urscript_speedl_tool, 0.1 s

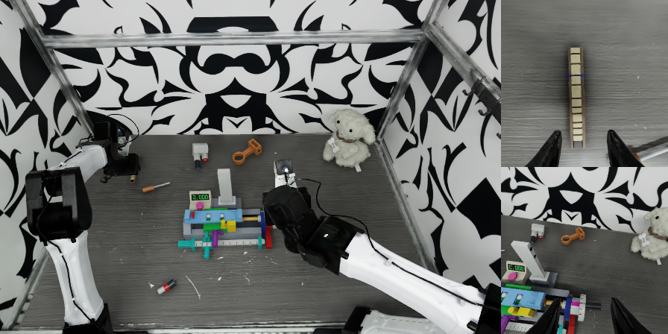R 72 598 422, -9 44 89, 99 -6 13, 49. L -416 803 660, 1 88 48, 100 -3 4, 41. Camera 861, 0 77 64, 100 0 0

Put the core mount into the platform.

speedl(in_tool([-0.008, 0.043, 0.143, 0.19, -0.12, -0.16]), a=5) # right
rq_move(119) # right
speedl(in_tool([0.000, 0.000, 0.000, -0.03, 0.00, 0.00]), a=5) # left
rq_move(136) # left
